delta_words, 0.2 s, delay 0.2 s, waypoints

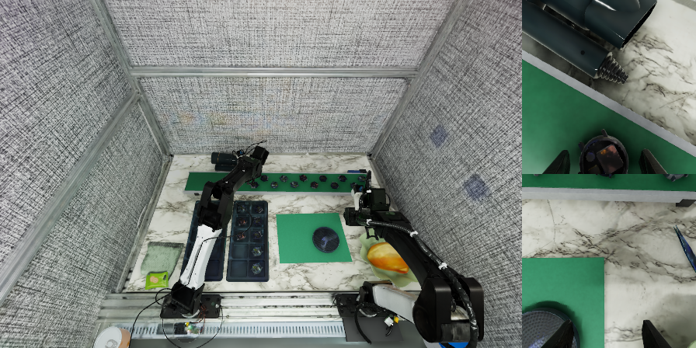R 370 771 430, 0 84 55, 100 0 1, 52. L -75 831 683, -29 81 51, 88 1 48, 51. Camera 885, 0 77 64, 100 -1 0

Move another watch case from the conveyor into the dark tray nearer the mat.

R right 0 tipaway 0 open 1 L down 7 near 1 tipnear 1 open 1
